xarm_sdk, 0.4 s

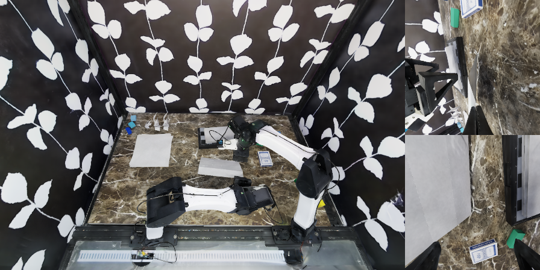R 347 -81 133, 22 4 -97, 97 -14 22, 87. L 199 -68 140, 81 -14 -57, -56 9 -82, 1. Camera -134 115 885, 62 -2 -79, -2 -100 2
right.set_servo_cartesian([346.9, -81.3, 133.2, 167.4, -4.0, 82.4])
right.set_gripper_position(800)
left.set_servo_cartesian([199.3, -68.4, 140.1, -124.6, -0.4, -99.3])
left.set_gripper_position(10)

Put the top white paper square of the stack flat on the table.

right.set_servo_cartesian([346.6, -81.5, 133.1, 167.5, -4.0, 82.4])
right.set_gripper_position(806)
left.set_servo_cartesian([171.6, -75.5, 69.1, -127.4, 1.5, -97.9])
left.set_gripper_position(0)
